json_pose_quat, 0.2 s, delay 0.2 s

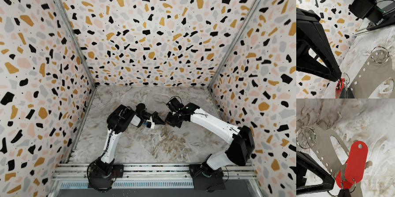R 252 -84 148, 22 22 -95, -40 -87 -30, 2. L 265 -52 126, -46 -89 1, -50 25 -83, 2. Camera -144 77 874, 64 -3 -76, -1 -100 3
{"right": {"position": [0.252, -0.084, 0.148], "rotation": [0.136, -0.963, 0.219, -0.084], "gripper": 0.002}, "left": {"position": [0.265, -0.052, 0.126], "rotation": [0.364, 0.041, -0.703, 0.610], "gripper": 0.002}}

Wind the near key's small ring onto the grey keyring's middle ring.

{"right": {"position": [0.247, -0.084, 0.143], "rotation": [0.132, -0.964, 0.215, -0.077], "gripper": 0.000}, "left": {"position": [0.269, -0.054, 0.130], "rotation": [0.367, 0.049, -0.702, 0.608], "gripper": 0.000}}
